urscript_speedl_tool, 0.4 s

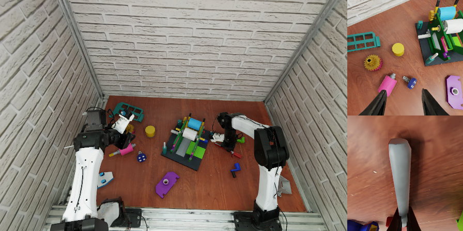R 345 889 453, 21 97 -15, 52 2 86, 9. L -173 656 400, 38 73 57, 84 0 -55, 49. Camera 905, 3 79 61, 100 -4 0

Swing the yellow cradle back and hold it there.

speedl(in_tool([-0.008, -0.006, -0.061, 0.00, 0.00, 0.00]), a=5) # right
rq_move(177) # right
speedl(in_tool([0.000, 0.000, 0.000, 0.00, 0.00, 0.00]), a=5) # left
rq_move(119) # left
